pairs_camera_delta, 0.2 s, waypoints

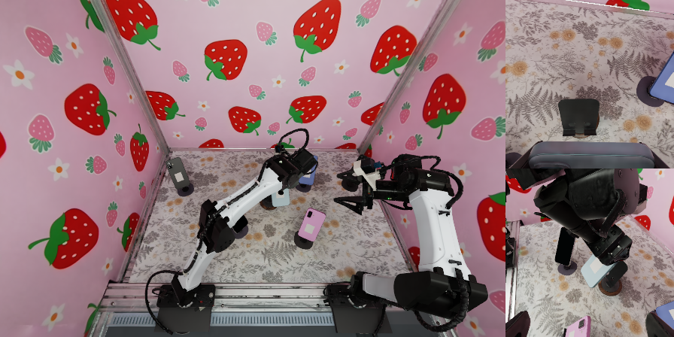R 275 60 642, -88 -2 47, 34 -72 61, 95. L 102 31 810, -5 -1 100, 99 -11 5, 72. Camera 888, 0 -63 -77

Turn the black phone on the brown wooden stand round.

R: position x=+0 y=+0 z=+0 rotation rx=-0.1 ry=+0.0 rz=+0.0 grip=+1 | L: position x=-11 y=+6 z=+7 rotation rx=+0.4 ry=-4.5 rz=+1.7 grip=-11
